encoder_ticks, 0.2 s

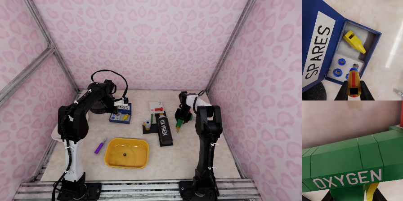R joints 3 127 97 -61 -1 29, 414 -281 18, -3 2 -100, -45 -89 0, 45. L joints -12 125 112 -70 12 64, 437 179 101, 6 -22 -97, -97 -24 -1, 19. Camera -105 -28 828, 66 -4 -75, -2 -100 3
2077,3488,3147,1353,2036,2381,45,1917,3475,3326,1250,2185,2773,19

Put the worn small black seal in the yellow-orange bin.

2089,3434,3157,1313,2021,2362,0,1919,3277,3091,1479,2342,2625,0
